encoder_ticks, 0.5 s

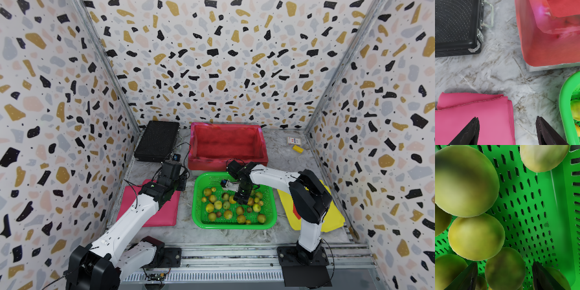R joints 43 109 71 -51 -1 -21, 251 -74 36, -1 -1 -100, 91 -41 0, 57. L joints -21 62 44 -32 -15 -7, 293 237 166, 68 1 -73, -10 -99 -11, 61. Camera -121 69 891, 64 -2 -77, -1 -100 2
2533,3285,2861,1465,2041,1807,57,1811,2748,2549,1682,1881,1965,61

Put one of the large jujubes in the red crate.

2532,3287,2844,1486,2041,1796,43,1691,2866,2726,1395,1888,1817,61
